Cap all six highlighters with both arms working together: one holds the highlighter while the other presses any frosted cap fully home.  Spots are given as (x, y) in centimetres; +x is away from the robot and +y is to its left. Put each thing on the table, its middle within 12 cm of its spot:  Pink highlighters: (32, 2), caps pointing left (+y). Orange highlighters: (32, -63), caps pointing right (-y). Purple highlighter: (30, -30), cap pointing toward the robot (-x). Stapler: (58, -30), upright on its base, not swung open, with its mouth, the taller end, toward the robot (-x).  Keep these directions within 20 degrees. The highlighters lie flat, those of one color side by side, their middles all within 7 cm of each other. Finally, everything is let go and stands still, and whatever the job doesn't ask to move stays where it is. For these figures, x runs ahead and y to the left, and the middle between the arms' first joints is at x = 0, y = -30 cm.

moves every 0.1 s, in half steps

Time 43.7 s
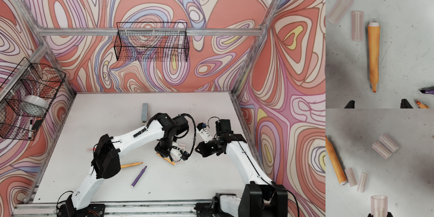C551 R544696344452583528583532547014 L506699342498600499446498416042

R496490500503502506490 L504508505
R496490500503502506490 L504508505
R497492501503500506490 L501506505
R497494501 L502506504
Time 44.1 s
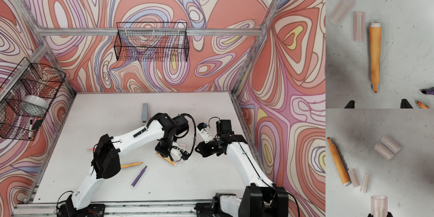C551 R543695344450582529582534546014 L506699342499600499446499416042

L502506501
L502506501
hold
hold
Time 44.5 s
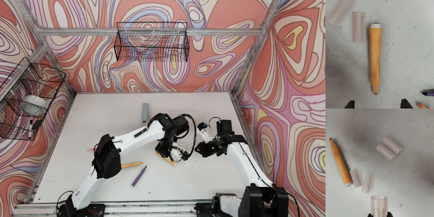C551 R543695344449581529582535546014 L506700342498600499446498416042

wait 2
L511506504502502497500
L523516509504502493500
L525540508504502493500
L523560504
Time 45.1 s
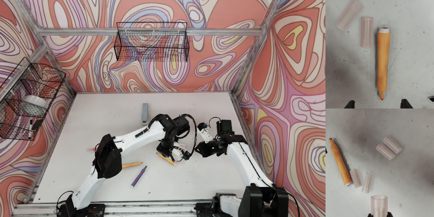C551 R543695344449581529582535546014 L508703343501600501446501416042

L512576495500502500500
L507582492498502503500
L503568490
L502554492499502502500
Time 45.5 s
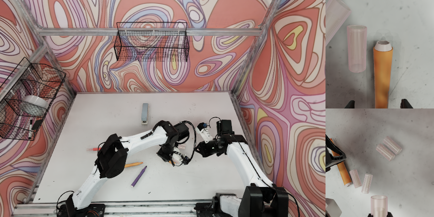C551 R543695344449581529582535546014 L508715342498600499446498416042

L501534494
L503522495
L500516493
L498510492
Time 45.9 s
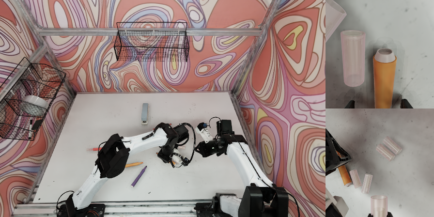C551 R543695344449581529582535546014 L508718342499600499446499416042

L498506492
L500504493
L498504492
L498504492
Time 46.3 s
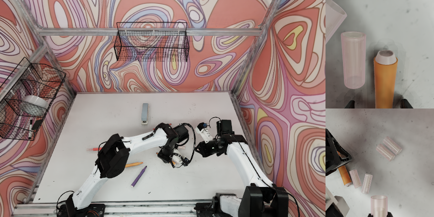C551 R543695344449581529582534546014 L509719342499600499446499416042

L498504492
L499500495
hold
hold
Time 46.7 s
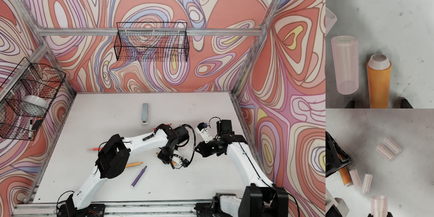C551 R543695344449581529582534546014 L508719341498600499445498416042

hold
L500498500500498500460
L500498500500498500460
L499498502500500500480
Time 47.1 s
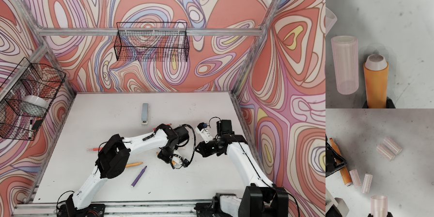C551 R543695344449581529582534546014 L508719341498600499445498416014

L499498502500500500486
L500498500500500500486
L500498500500500500486
L499482502
L500466500
R499498502501498498490 L499436506502492497490
R498496503501494498490 L498408511506484494490
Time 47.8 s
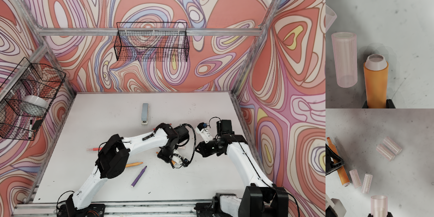C551 R543695344449581529582534547014 L508717341497600498446497416014

R494490506499488497490 L486406520511456488490
R491484508499482497490 L474410529517430482490
R480480511498476499490 L462426538520404474490
R468480507498470499490 L455448553523386469490
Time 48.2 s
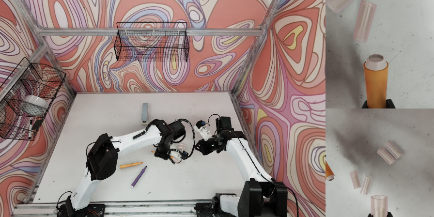C551 R542693346449582526578532553014 L502707342501600504473504404014

R452484502496466500490 L459464562522376462490
R442486501495466501490 L468468567521374456490
R430492505496470502490 L475464567520372449490
R422496510501476503490 L479458571521372443490
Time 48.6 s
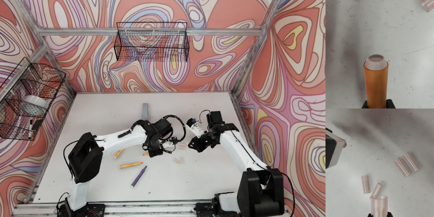C551 R533692347446583516568531566014 L492707347509599514532510406014

R418500510500482504490 L479454571518374437490
R416500514501486505490 L480454574518376434490
R416500518500490504490 L480452574513378429490
R416502518501492503490 L480452574511380425490
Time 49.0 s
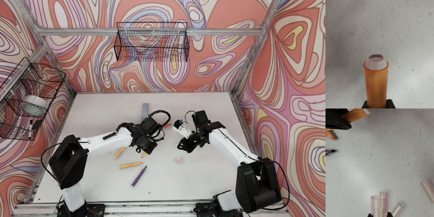C551 R520694347443582509559533574014 L485705353519594527581500441014

R419502520501494503490 L480450574507382421490
R423502520501496503490 L479448576504384417490
R432502525499498502490 L480446574502388413490
R437500526500498500490 L481446572500392408490
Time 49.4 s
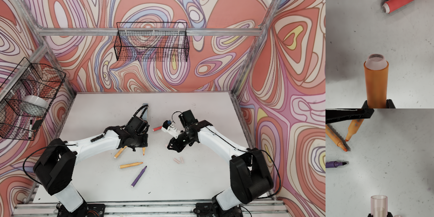C551 R508695347442581504554534577014 L476704360527588540596473495014

R444500528 L480444570498396404490
R451498525500502500490 L480442570497400401490
R459498527 L487438566496410403490
R464496530 L494436561497418406490
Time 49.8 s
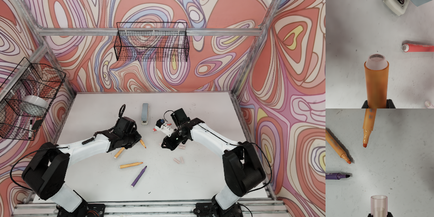C551 R501696350442581503552534578014 L470703366535579551570442542014

R469496530 L517438542501440422490
R470496529 L537440524505458440490
R474498524 L543444513508476458490
R476498521 L542448508513488470490
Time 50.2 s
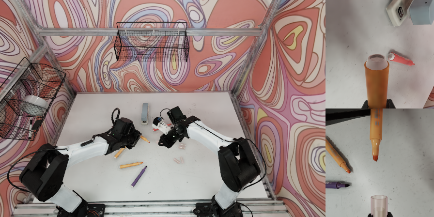C551 R498696352442581503553534578014 L472701367540573556544431558014

R480498518 L531454511514494480490
R484498516 L517458515513494485490
R487498515 L512460519514496487490
R490498513 L510460519514496487490
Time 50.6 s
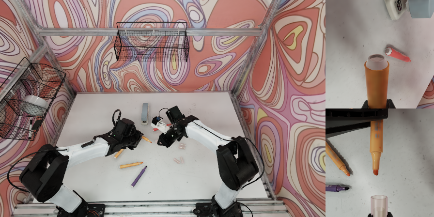C551 R497696353442582504553534578014 L474701366542572556541430559014

R490496513 L510460519516498488490
R490496513 L511460518515498490490
R490496513 L509466517512498491490
R492498509 L506474513508498493490
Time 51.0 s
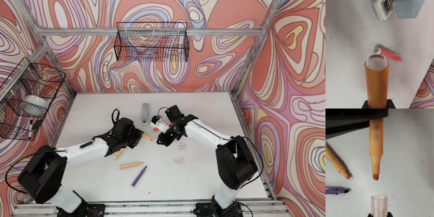C551 R496695354442581504554534577014 L475697368544568560538426556014

R496502502 L505486507505500496490
L502492504
L501496503
hold
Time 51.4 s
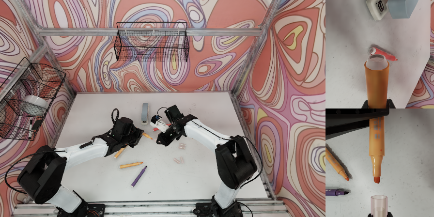C551 R495696355442582505554534577014 L475696369544566561537425554014

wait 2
R500500500 L503496502
R497500501 L504494505
L504494505
R496500502 L504494505
R495498504 L505494503
R492496507 L505496503
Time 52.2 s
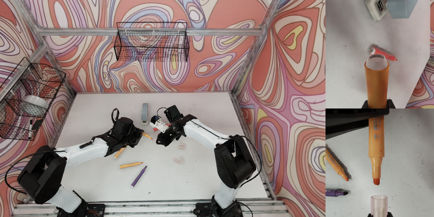C551 R495696355443582504554534577014 L475696369544566561537425554014

R491496508 L502496504
R491496508 L502496504
R494496506 L502496504
R497496505
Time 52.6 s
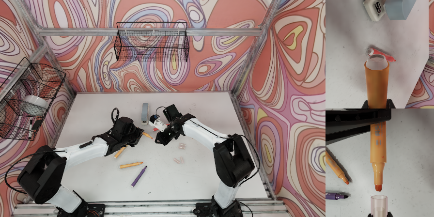C551 R494695356442582505554534577014 L475695369544566561537425554014

hold
hold
hold
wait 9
R496500502500500500506 L500500500500500500506
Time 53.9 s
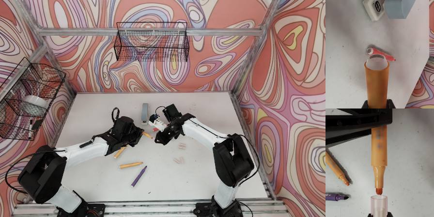C551 R493695356442581505554534577014 L475695369544566561538425554014

R492500507
R484500512
R478500515
R474502517
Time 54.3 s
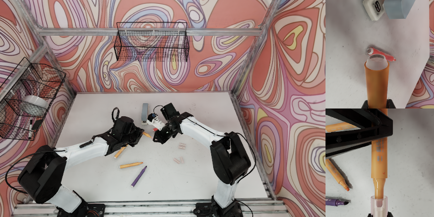C551 R490695358442581504554534577014 L475695369544566561538425554015

R473500519
R467484529509498508500 L523500481496510495500
R458464540521498515500 L546498464491520488500
R448442553534496525500 L569496445488532481500
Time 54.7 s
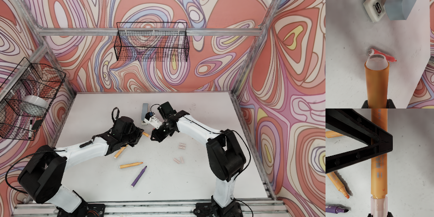C551 R488696360442581504554535577014 L475696369544566561539425554015

R432420569544494535500 L591494423484544477500
R427412573548494537500 L597494417482546476500
R424406576551494539500 L599494414480548475500
R441426563540494530500 L578496434484538479500
R456448548531496523500 L557498454488526484500
R475470527518498513500 L530498476493512492500
R497494505503500502500 L503500499499498497500
R506504497499500497500 L492500507502492501500
R515512486493500492500 L478500515502488504500
R515512486493500492500 L480500514502488504500
R514510487493500492500 L484500512503490502500
R514510487495500493500 L485500510503490502500
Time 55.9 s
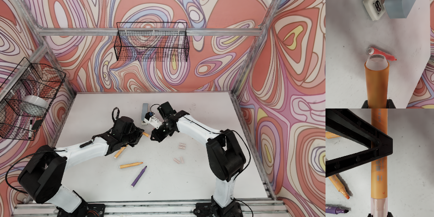C551 R487696360442581504554535577014 L475696369544566560539425554015

R514510487495500493500 L485498510503490502500
R514510487495500493500 L485500510503490502500
R514510487495500493500 L485500510503490502500
R514510487495500493500 L485500510503490502500
R514510487494500494500 L487500511503490502500
R513510489494500494500 L487500511503492502500
R511510488494500494500 L486500508503492502500
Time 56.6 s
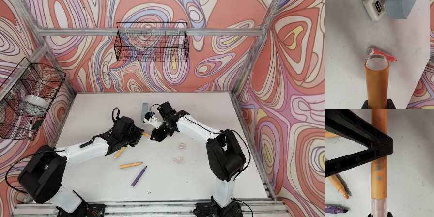C551 R488696360442581504553534577014 L475696369544566561538425554015

R510508487494500494500 L488500509503492502500
R510508487494502494500 L488500509503494502500
R509508489493502496500 L488498509503494502500
R509506489495502497500 L488498509503494502500
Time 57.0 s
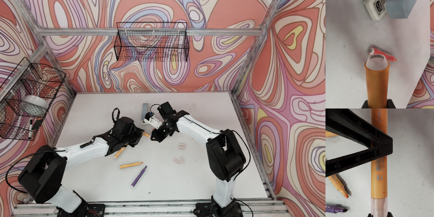C551 R488696360443582504553534577014 L475696369544566561538425554015

R509506489495502497500 L488498509503494502500
R500500496498500499490 L498498503500498500490
R494494503502500504490 L507498495498504499490
R494494503 L506498497498504499516
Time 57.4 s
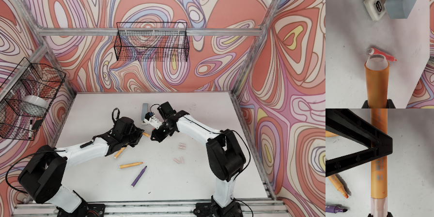C551 R488696360443582504554534577014 L475696369544566561538425554016

R495494504 L506498497498504499516
R495494504 L506498497498504499512
R485488510506500510490 L520500486495512497500
R483486509506498510490 L525500480496514495500
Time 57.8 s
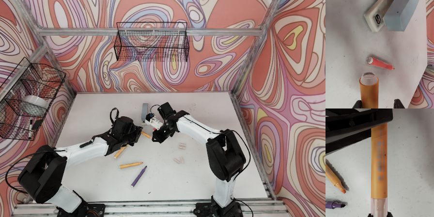C551 R490697359446584503556533576014 L473696371539565565536424555029

R483486509506498510490 L525500480496514495500
R483486509506498510490 L520492474496514495500
R483486509506498510490 L511484469496514495500
R502490504504494509490 L495472444498518503500
R524494498504490509490 L485462418500524512500
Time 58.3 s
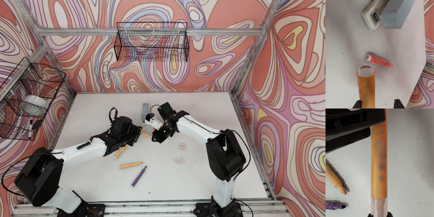C551 R490698358445584502555534576014 L472692369541564565536423553029

R575500490507482504490 L481476385506542534500
R618498492515476502490 L483506363506556557500
R647492493523470500490 L471548342505568584506
R655492488526464499490 L452572336504574601506
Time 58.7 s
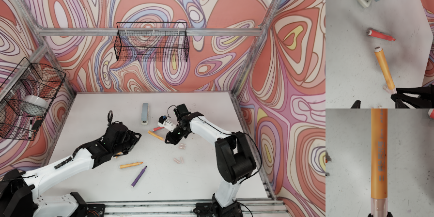C551 R510701358446584502551531580014 L472685351543566561563429532033

R655498484524456498490 L444574338506580605506
R655506479524452498490 L442566341509584604500
R655508476523450497490 L448556347512588599500
R653508471524448495490 L448552350512592595500
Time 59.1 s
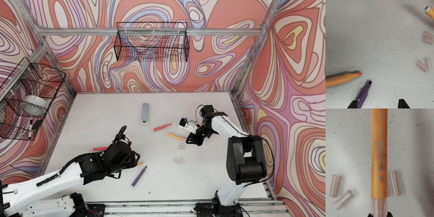C551 R537703359448586504541521589014 L470688329538577552592461492037

R651508472525446496490 L460550366512588583505
R651512474524446495490 L471548379512584572505
R650520488525448493490 L474558418508562558500
R650526501528448491490 L474566450505546547500
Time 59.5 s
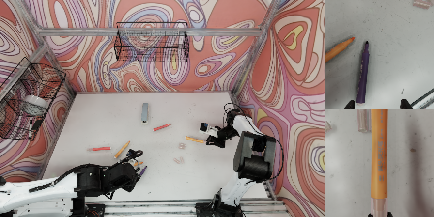C551 R564705358450586507525507596014 L471691312536583543587487453041

R613542501524454491490 L464568482503524539500
R577556494516462493490 L465564493500514532500
R534560485506470497490 L472544496500508521500
R511562485500480500490 L480530495498506515500
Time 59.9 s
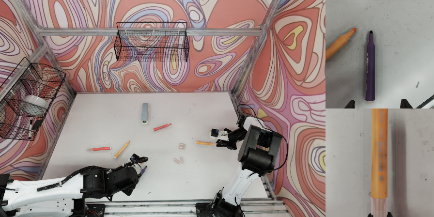C551 R576713359451587508511498599014 L470697311531585542584496447041

R501548482496486500490 L478524494499504513500
R501536482493492500490 L478522494497502512500
R502520485494494499490 L476524493496502514500
R502514485493496500490 L476524493496502514500
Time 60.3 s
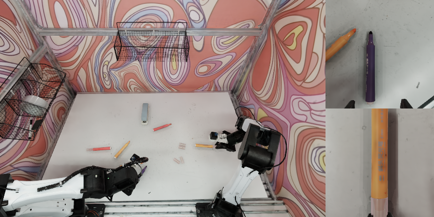C551 R576717359450587507508497600014 L469698311530585542584497446041

R500512484493498500490 L478522494497502512500
R500510484493498500490 L481516493497502510500
R501510482492498502490 L486510496498500508500
R500508484492498502490 L492504498
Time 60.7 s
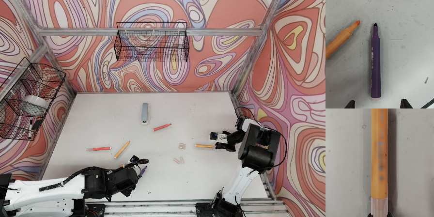C551 R576718358451587507507497600014 L467700311527587541584500445041

R500508484492498502490 L497502498
R499504486492498502490
R498500487495498501490
R500498493
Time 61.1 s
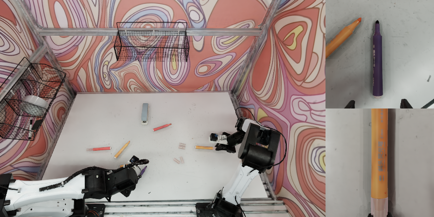C551 R576719357450587503506500600014 L467700310526588541584501445041

hold
hold
hold
L503496499
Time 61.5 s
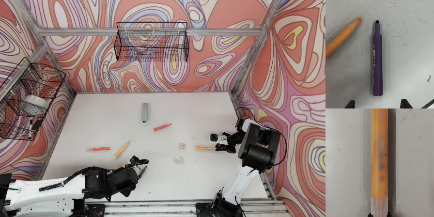C551 R576719356450586503506500600014 L466700310526588541584501445041

L503496499
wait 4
L502496501
L502496501
L502498501
L502496501
L502496501
L502496501
L502498501
hold
R499500502500500500514
R500500500500500500510
R500500500500500500507
hold
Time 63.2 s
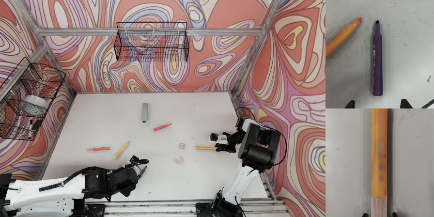C551 R576718356450586503506500600023 L466700310526588541584501446041

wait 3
R498488499
R498474499
R489446496500504500500
R480420491501508498500
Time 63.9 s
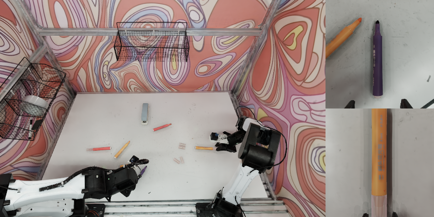C551 R576716356450586503507501600023 L466700310526588541584501446041

R444412472500520496500
R413416459500530496500
R374440438497542498500
R360462435496552500500
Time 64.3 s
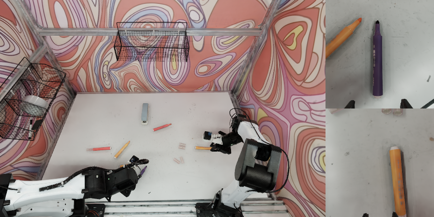C551 R562704348453588508517500598023 L466700310526588541584501446041

R360474442499562502500
R365474454503568502500
R377478465505570503500
R382482476504572505500
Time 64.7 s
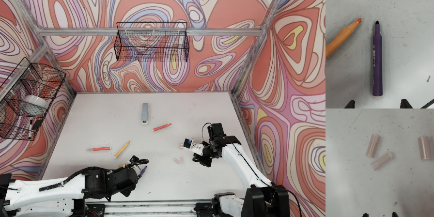C551 R538700334457589516536501593023 L467700310526588541584501446041

R409500501507566508500
R431514523508558509500
R466522535509548508500
R481518537512534507500
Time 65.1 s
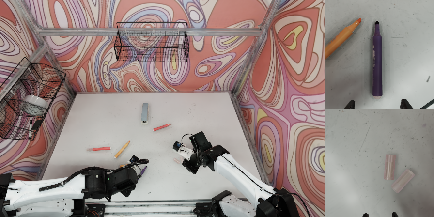C551 R528704331462590522555503584023 L467700310526588541584501446041

R487506534512520507500
R489496531514512508500
R488490528515506506500
R488490525515504506500
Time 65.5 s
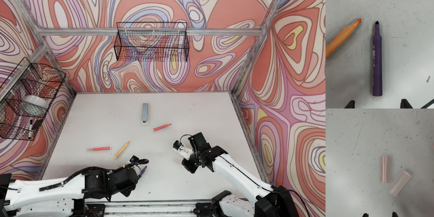C551 R528706332464590524560503580023 L467700310526588541584501446041

R489490523515504506500
R488490521513504505500
R489490519512502507500
R491490516510500506500
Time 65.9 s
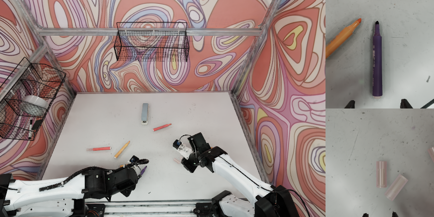C551 R527705334463589527561501580023 L467700310526588541584501446041

R494492510507500504500
R496492507
R498496503
hold
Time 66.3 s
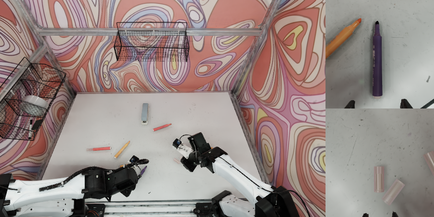C551 R527705335462588529561500579023 L467700310526588541584501446041

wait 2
R490500513505500503500 L514504508501500494500
R480502526511500504500 L529508514502500489500
R473526523507500504500 L533534526502502489500
R470552515500498500500 L528564535
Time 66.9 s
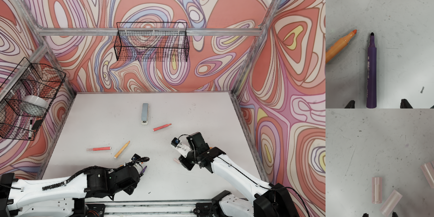C551 R524706337460586532560498580023 L470702314529585543585498447041

R481560505495500497500 L519584534499502502500
R489550503495500497500 L522582529498506503500
R494526506 L522564522497506501500
R494512506 L518554517497506498500
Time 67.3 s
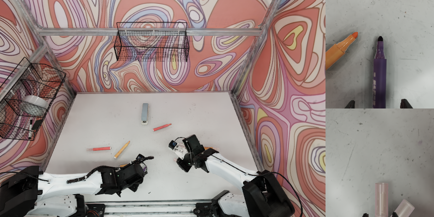C551 R522713338461587529560500580023 L471714319525587543585501448041

R496508502 L511540509497506498500
R498508499 L506532501496506500500
R501510498 L502522497495506501500
R502510497 L500518496495506501500
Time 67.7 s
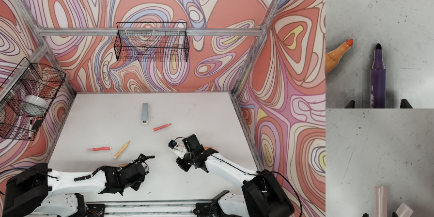C551 R522713338460587530560500580023 L473716320526586543585501447041

R499510502499500497500 L497518494495504501500
R496508507503500499500 L495518493494504503500
R493514508 L494518490494504503500
R493520508 L492518491494504503500
